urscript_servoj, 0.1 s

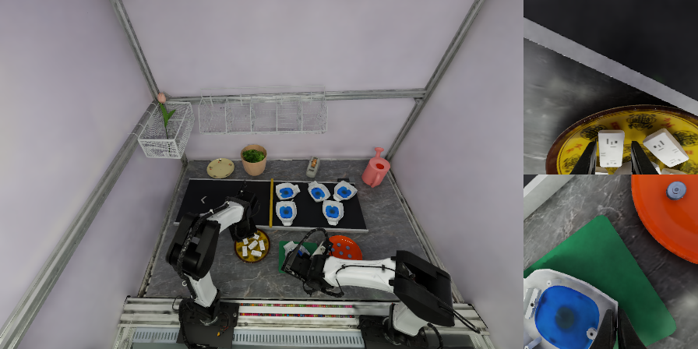R joints 70 101 54 -36 31 102, 190 -49 31, 52 -9 -85, -50 -84 -22, 5. L joints -17 99 58 -48 0 -44, 274 219 28, -1 0 -100, 45 -89 0, 28. Camera -100 89 894, 64 8 -76, 9 -100 -3
servoj([1.2134, 1.7687, 0.9431, -0.6336, 0.5475, 1.7734]) # right
rq_move(241) # right
servoj([-0.2982, 1.7265, 1.0096, -0.8424, -0.0054, -0.7694]) # left
rq_move(177) # left

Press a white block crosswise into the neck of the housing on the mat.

servoj([1.2137, 1.7939, 0.9357, -0.6233, 0.5569, 1.7826]) # right
rq_move(255) # right
servoj([-0.3014, 1.7242, 0.9871, -0.8245, -0.0050, -0.7638]) # left
